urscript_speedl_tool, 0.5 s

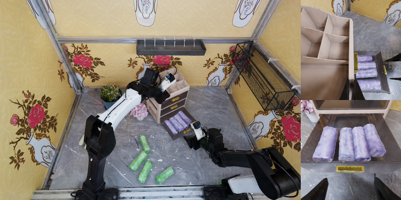R 238 820 445, -46 51 73, 85 0 53, 73. L 98 626 574, 67 63 39, 50 0 -86, 8. Camera 885, 1 76 65, 100 -1 0

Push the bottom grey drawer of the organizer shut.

speedl(in_tool([0.006, 0.000, 0.008, 0.00, 0.00, 0.00]), a=5) # right
rq_move(47) # right
speedl(in_tool([0.001, -0.001, -0.001, 0.00, 0.00, 0.00]), a=5) # left
rq_move(255) # left
